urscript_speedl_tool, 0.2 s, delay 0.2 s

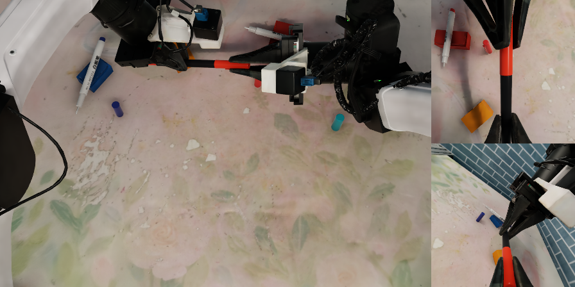R 12 736 370, -99 13 5, -4 -62 78, 11. L -71 756 388, 49 86 -12, -22 -1 -98, 10. Camera 855, -3 94 33, 100 3 0

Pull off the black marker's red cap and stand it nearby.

speedl(in_tool([0.016, -0.014, -0.063, 0.02, -0.08, 0.08]), a=5) # right
rq_move(255) # right
speedl(in_tool([-0.021, -0.019, 0.004, 0.04, -0.15, -0.12]), a=5) # left
rq_move(255) # left
